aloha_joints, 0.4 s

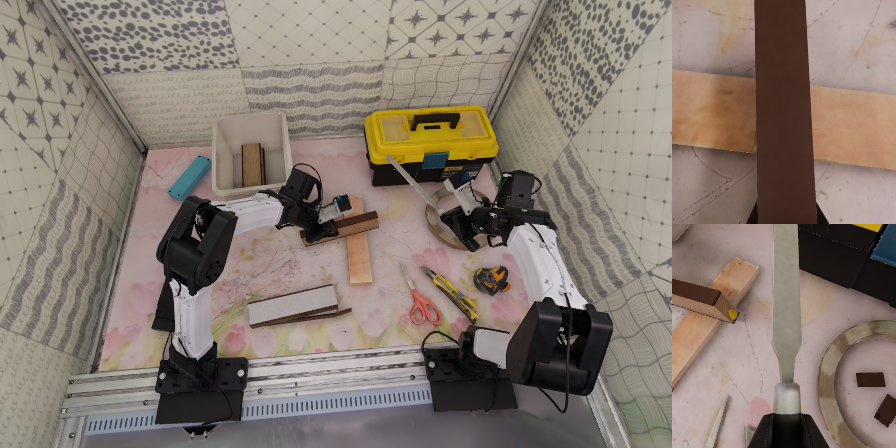R joints -12 69 50 -38 -32 -34, 308 -280 173, 56 42 -71, 54 -84 -7, 18. L joints -32 117 73 -17 27 41, 356 -5 50, 12 -63 -77, -98 -18 -1, 22. Camera -158 9 920, 52 -2 -85, -4 -100 0
[-0.555, 2.040, 1.278, -0.296, 0.471, 0.718, 0.24, -0.201, 1.204, 0.873, -0.661, -0.553, -0.602, 0.20]

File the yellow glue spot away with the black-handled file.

[-0.555, 2.040, 1.278, -0.296, 0.471, 0.718, 0.00, -0.201, 1.022, 0.648, -0.529, -0.730, -0.359, 0.00]
